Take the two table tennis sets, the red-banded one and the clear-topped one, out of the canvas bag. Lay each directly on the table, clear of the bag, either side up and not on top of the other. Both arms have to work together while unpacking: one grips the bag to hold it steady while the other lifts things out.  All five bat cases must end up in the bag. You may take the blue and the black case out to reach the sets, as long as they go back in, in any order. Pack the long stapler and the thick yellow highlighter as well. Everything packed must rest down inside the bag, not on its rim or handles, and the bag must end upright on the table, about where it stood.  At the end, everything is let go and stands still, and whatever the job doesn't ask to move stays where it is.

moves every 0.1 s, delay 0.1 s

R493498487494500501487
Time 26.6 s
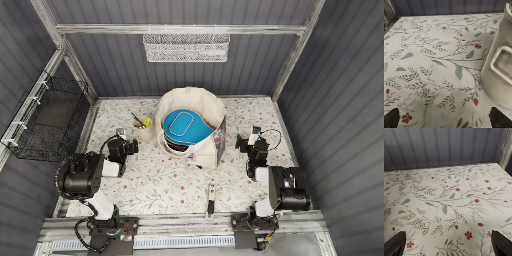C555 R575718389498530596600507500095 L415732389486545588599507512094

R486497473488501502487
R485496469487501503494
R485502464482503503491
R486517459475504503491
R488518462476504503494
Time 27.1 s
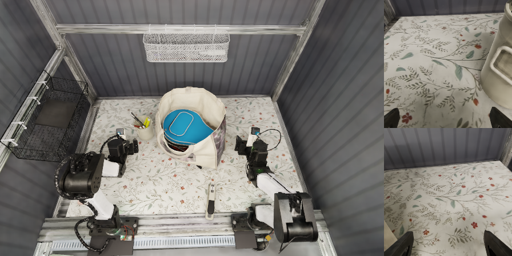C555 R569712381496537593600509501076 L415732389486545588599507512094

R488509462477505502500
R489507460477506502500
R489506463479505502500
R490505460479506501500
R490506457477507501500
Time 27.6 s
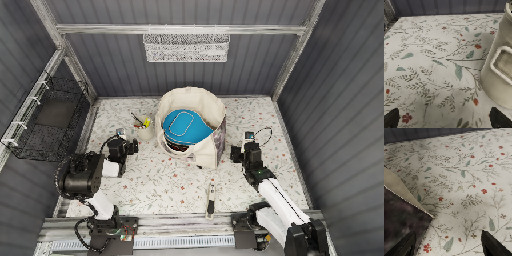C555 R561713367494557582599512499073 L415732389486545588599507512094

R490504461480506500500
R491502460480507500500
R491503457480508500500
R493501462482507499500
R492502461481508499500
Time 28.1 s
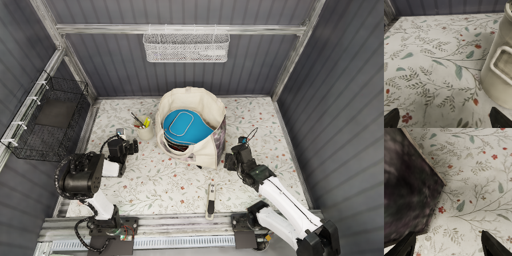C555 R552714353493575566599513496073 L415732389486545588599507512094

R492504460480508498500
R492502464482507498500
R492502463482507498500
R491503462481507497500
R491502466484506497500
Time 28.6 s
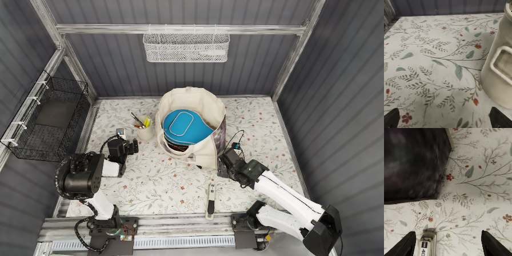C555 R545715340495588547599511490073 L415732389486545588599507512094

R488504465483505498500
R486506463481505498500
R487504467483504499500
R486506468482504498500
R487506469483504498500
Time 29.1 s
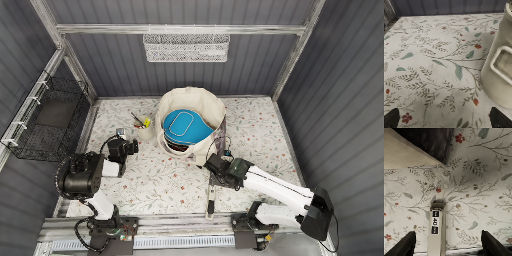C555 R537718329497596529599507487073 L415732389486545588599507512094

R486507470483502498500
R492503477487502498500
R495501481489502498500
R495500483490501498500
R495502483491501498500
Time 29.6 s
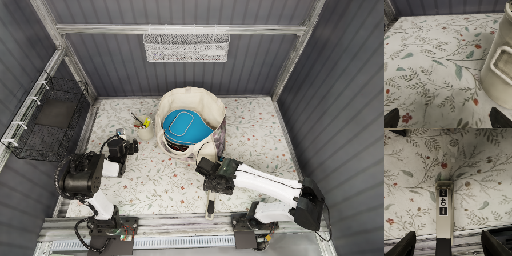C555 R531721321497599513599505485073 L415732389486545588599507512094

R496502484491500497500
R497500486493500498500
R498499488493500498500
R498499488494500498500
R498499489494500497500
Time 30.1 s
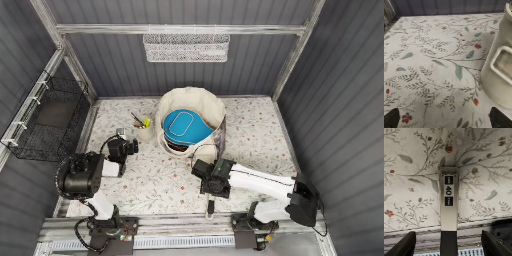C555 R528723317498600505599503485073 L415732389486545588599507512094

R498499489494500497500
R500497492496501498500
R502496494497501498500
R503496495
R503496496
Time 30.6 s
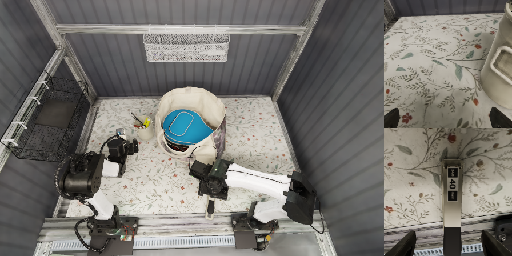C555 R527724315498600501599502485073 L415732389486545588599507512094

R504496496
R504496496
R504497496499500497500
R505498497499500497500
R504499498
R503500499
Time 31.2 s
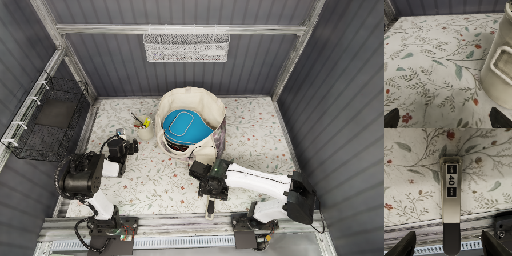C555 R527723314499600500599501485073 L415732389486545588599507512094

hold
hold
hold
hold
R500513499500499500491
R500523498500500500491
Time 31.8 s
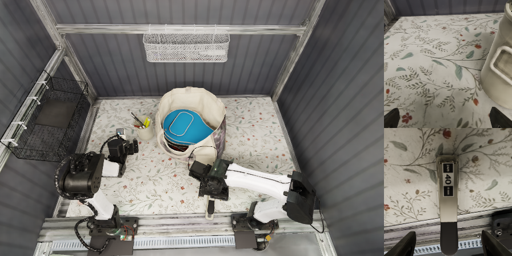C555 R528723314500600499599500485071 L415732389486545588599507512094

R500526498500500500495
R500527498
R497524500
R497523500
R498517500
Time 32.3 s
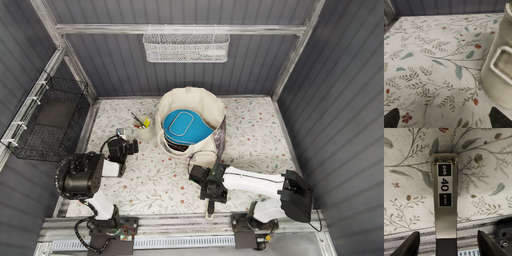C555 R528731312502600499599498485065 L415732389486545588599507512094

R498514500501500502493
R498513501501500502493
R500514500
R500513500
R500513500501500501460
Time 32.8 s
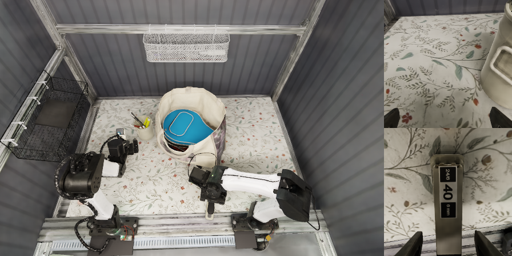C555 R528735313501600499599499485058 L415732389486545588599507512094

R501514500501500501460
R501514499500500500462
R501512499500500500476
R502512499500500500476
R503512499500500500476
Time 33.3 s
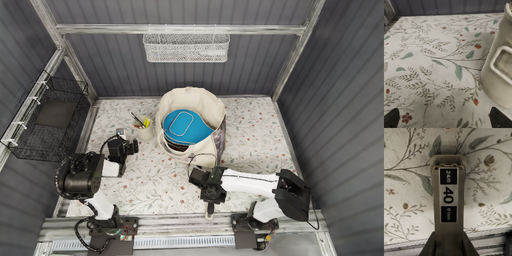C555 R527736313500600500599500485025 L415732389486545588599507512094

R503512499
R503512499
R503512499
R503512499
R503512499
R503512499
R503512499
R503512499
R503512499
R503512499
R503512499
R503512499
R503497499 L503496494500504504487
R504482500 L505492489499508507487
R504469501501499501490 L507488485499511510493
R513460505504497501490 L509483484499513512487
R521457509507495502490 L509484482498515514487
